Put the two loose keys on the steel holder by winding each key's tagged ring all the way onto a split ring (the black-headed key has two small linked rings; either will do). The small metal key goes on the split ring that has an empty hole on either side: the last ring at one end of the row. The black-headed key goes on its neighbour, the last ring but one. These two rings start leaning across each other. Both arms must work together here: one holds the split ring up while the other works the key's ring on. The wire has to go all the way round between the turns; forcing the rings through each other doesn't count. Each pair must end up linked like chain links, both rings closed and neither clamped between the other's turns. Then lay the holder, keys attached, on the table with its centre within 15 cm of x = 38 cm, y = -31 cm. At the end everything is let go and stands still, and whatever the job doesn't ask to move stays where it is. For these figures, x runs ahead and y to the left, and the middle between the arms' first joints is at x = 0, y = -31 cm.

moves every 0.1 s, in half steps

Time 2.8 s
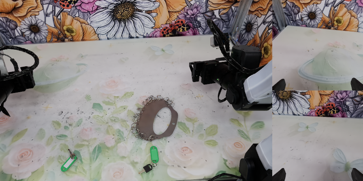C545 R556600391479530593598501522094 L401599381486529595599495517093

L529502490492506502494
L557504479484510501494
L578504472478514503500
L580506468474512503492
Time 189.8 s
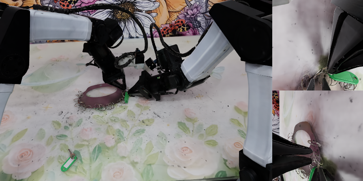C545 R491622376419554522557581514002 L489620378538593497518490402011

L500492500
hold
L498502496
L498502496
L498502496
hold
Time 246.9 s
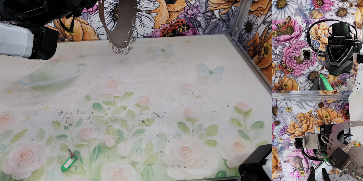C545 R493519352410515540515599497010 L491521355592461496495499400002

R501516488499484444500
R505520488498488458500
R507526484497490474500
R509528484495494486500
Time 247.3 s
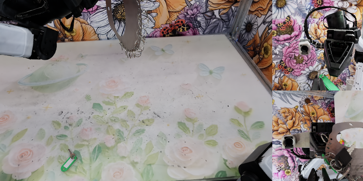C545 R493520351412533536534594497010 L491521355592461496495499400002

R505510488498496494500
R502498494
R500492496
R500490496
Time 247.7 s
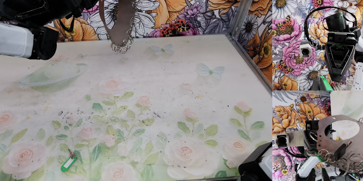C545 R493522350413536534537593497010 L491521355592462496495499400002

R500488498
R500490498
R500490500
R500494500
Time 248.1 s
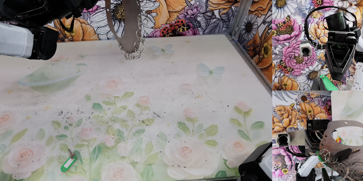C545 R493522350413535534536593497010 L491521355592462496495499400002

R500494500
R500494500
R500494500
R500494500
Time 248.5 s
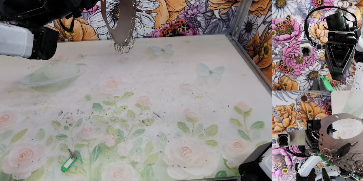C545 R493522350413535534536593497010 L491521355592462496495499400002

R500494500
R500496500
hold
hold
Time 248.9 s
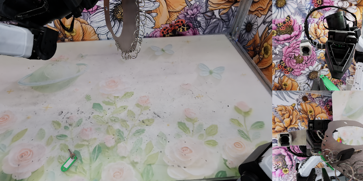C545 R493521350412534534536593498010 L491521355592462496495499400002

hold
hold
hold
hold
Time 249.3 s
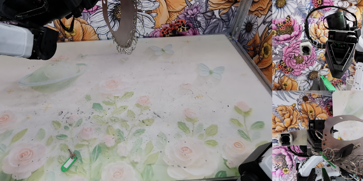C545 R493521350412534534535593498010 L491521355592462496495499400002

hold
hold
hold
hold
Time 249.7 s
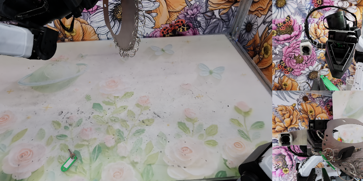C545 R493521350412534534535594498010 L491521355592462496495499400002

hold
hold
hold
hold
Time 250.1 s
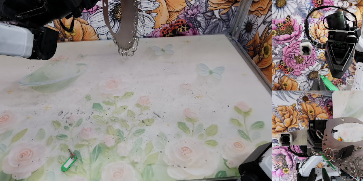C545 R493521350412534534535594498010 L491521355592462496495499400002

hold
hold
hold
hold
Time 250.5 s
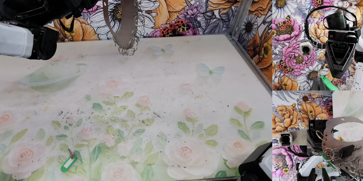C545 R493521350412534534535594498010 L491521355592462496495499400002

hold
hold
hold
hold
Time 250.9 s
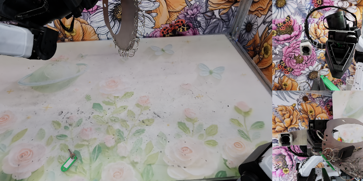C545 R493521350412534534535594498010 L491521355592462496495499400002

hold
hold
hold
hold
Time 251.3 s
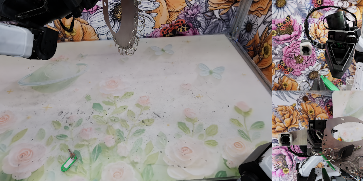C545 R493521350412534534535594498010 L491521355592462496495499400002

hold
hold
hold
hold
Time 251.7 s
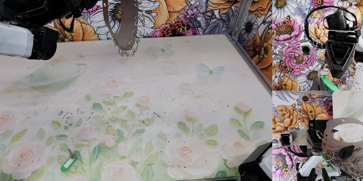C545 R493521350412534534535594498010 L491521355592462496495499400002

hold
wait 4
R521494487
R541486474
R554486463 L496502500500494506500
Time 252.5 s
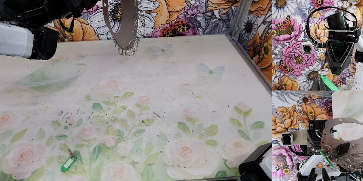C545 R495520350413534535535594497010 L491521355592462496495499400002

R557488455 L492506500499488512500
R537512454505486486500 L478516501499482518500
R520540459508476472500 L466520500503478522500
R504564464510470462500 L454538505503476524500
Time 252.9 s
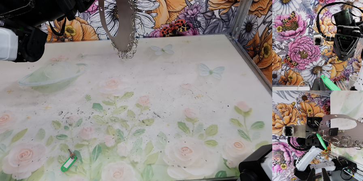C545 R503521343414537534540592502010 L488523355595468504504498400002

R498572466512468459500 L450558507501478526500
R498570466514468461500 L445574509499482526500
R498566466516468461500 L444578505499484526500
R501554476514476469500 L456560500501490522500
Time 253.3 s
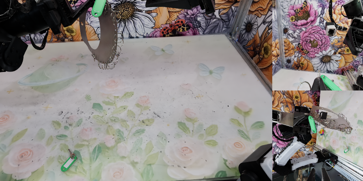C545 R503529339417549525553584513010 L479533357596478517516496401002

R501554478514478469500 L456554492503494520500
R501556480514480469500 L453554489503494518500
R501558482510480468500 L449556489503494518500
R501562484510480468500 L447558489501496518500
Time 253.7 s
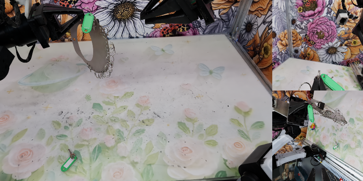C545 R502536335422559520562574526010 L470543359596487526526495404002

R503564484510480466500 L447558489503496518500
R503562482510480468500 L449558487503496518500
R503562482510480466500 L449560487501496518500
R503564482510480466500 L447560487501498518500
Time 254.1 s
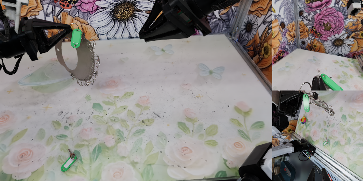C545 R501544332428568517568563537010 L460552360594495534534495406002

R503560482510482466500 L451556485501498518500
R505564482510480464500 L451560485499498518500
R507566482512480463500 L451562483499498520500
R509560486510482468500 L461552484499500516500
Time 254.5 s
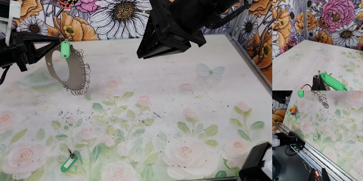C545 R501552329437576514572550548010 L451561361590504543543496410002

R509566484512480465500 L463554482497500516500
R507568482514478463500 L463556482495498518500
R505576476514474457500 L463552482495494516500
R507580476514474455500 L467546480495494514500
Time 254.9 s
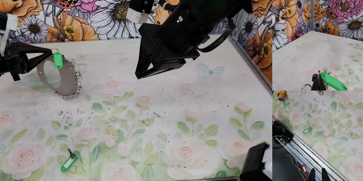C545 R500561325448584513572535560010 L443570361586513549550497413002

R511580481517474453500 L479534481497492510500
R513580481519474453500 L487524483500490504500
R511578483519476453500 L513514483500498506500
R507578484519476453500 L533506486500506506500
